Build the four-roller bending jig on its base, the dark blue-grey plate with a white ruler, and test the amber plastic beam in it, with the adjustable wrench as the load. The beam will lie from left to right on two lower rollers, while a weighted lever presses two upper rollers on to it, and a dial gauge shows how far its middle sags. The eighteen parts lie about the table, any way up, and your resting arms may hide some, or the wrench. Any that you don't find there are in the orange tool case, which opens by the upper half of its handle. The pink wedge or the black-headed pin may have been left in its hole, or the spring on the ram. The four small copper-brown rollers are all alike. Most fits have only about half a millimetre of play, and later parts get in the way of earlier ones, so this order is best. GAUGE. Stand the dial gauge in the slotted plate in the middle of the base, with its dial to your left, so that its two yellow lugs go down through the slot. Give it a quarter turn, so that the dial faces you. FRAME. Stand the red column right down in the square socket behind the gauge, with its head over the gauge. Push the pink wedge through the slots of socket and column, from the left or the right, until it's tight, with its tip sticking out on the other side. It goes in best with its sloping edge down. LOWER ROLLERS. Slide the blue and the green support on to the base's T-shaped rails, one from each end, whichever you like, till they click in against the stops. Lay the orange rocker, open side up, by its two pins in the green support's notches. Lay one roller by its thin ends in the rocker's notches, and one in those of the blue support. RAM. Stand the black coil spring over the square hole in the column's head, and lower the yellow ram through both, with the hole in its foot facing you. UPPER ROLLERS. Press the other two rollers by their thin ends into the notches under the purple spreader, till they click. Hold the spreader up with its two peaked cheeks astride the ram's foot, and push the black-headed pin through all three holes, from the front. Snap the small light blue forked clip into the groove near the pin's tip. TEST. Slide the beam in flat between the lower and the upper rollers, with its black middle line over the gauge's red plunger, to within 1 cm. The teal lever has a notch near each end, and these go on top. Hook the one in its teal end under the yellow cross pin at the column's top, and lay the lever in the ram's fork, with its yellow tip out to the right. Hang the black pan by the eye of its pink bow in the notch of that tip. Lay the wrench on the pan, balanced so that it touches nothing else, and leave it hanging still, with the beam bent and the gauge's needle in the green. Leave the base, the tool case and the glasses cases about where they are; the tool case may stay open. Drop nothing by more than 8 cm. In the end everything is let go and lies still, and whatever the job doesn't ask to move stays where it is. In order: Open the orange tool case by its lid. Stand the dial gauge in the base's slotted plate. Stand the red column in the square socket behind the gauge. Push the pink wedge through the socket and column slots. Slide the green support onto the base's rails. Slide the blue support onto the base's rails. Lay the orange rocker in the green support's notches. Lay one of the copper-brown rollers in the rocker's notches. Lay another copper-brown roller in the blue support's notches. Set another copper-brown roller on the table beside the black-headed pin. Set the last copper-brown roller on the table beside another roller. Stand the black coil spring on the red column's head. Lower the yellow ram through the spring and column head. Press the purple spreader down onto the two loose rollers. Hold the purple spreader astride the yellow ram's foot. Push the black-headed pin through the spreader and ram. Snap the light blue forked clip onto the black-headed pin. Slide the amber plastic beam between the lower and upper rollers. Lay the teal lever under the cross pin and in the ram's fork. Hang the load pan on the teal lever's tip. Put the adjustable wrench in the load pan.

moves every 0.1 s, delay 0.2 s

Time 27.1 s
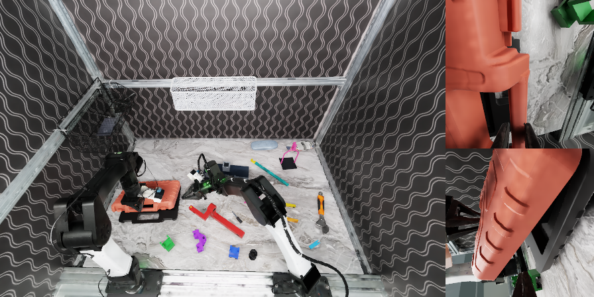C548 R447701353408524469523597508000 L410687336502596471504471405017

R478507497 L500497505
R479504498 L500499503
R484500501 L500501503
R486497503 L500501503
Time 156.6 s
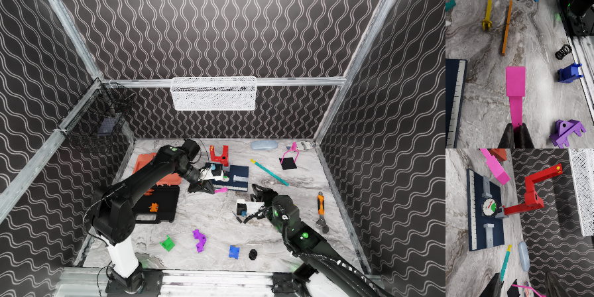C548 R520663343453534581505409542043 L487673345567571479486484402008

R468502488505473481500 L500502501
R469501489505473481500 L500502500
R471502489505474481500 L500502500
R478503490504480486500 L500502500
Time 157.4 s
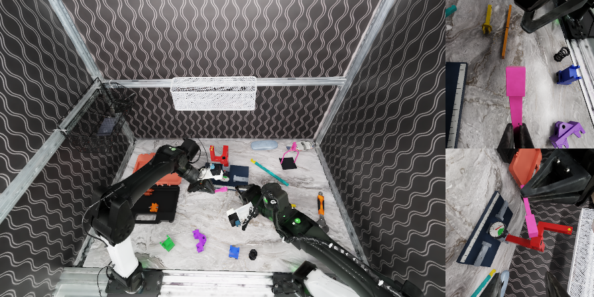C548 R508664341438547563465412531043 L487672345568570479486484402008

R484502492502486492500 L500502500
R484501492501487492500 L500502500
R487501493501489495500 L500502500
R489500494500491496500
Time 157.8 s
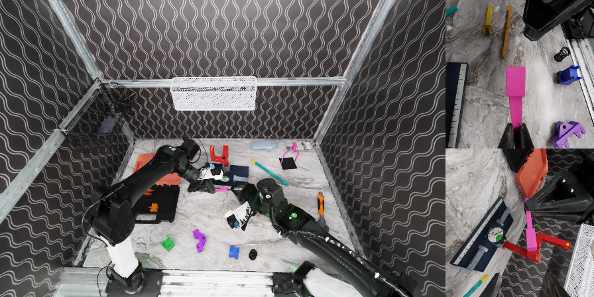C548 R505663340437550559456414526043 L487672345568570479486484402008

R490501495500492497500 L499502499
R490500496500493498500
R491500496500494499500
R493501495500495499500
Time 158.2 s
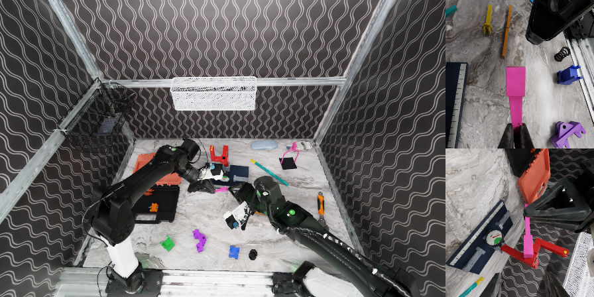C548 R503663340436552557452415524043 L487673345568570478486484402008

R493501495500495500500
R493501495499495500500
R494501496499495500500
R494501496499496500500
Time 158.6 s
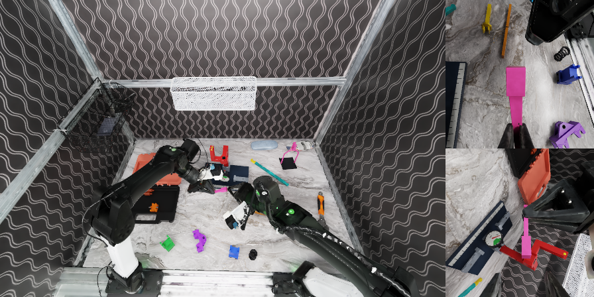C548 R503663340436552556452415523043 L487673345568570478486484402008

R496500497
R498499498
hold
hold
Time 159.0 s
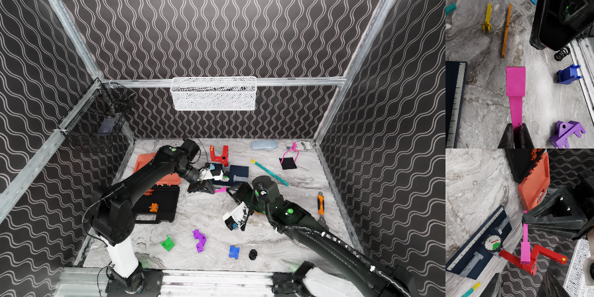C548 R501663338434552554451415522043 L487673345567571479486484402008

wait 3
R499500504501502501500
R498500506502503502500
R497499508503504503500
R496499509503504504500
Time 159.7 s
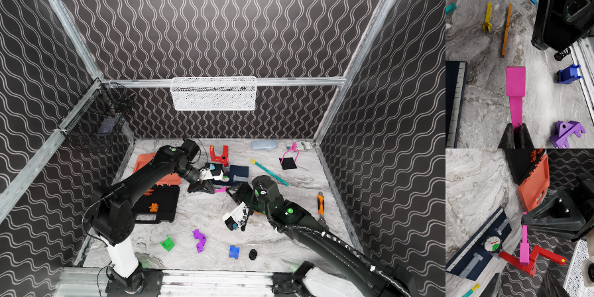C548 R501664339433552553451416522043 L487673345567571479486484402008

R495502509502504504500
R496505508501504503500
R496508507501503502500
R496509506500503501500
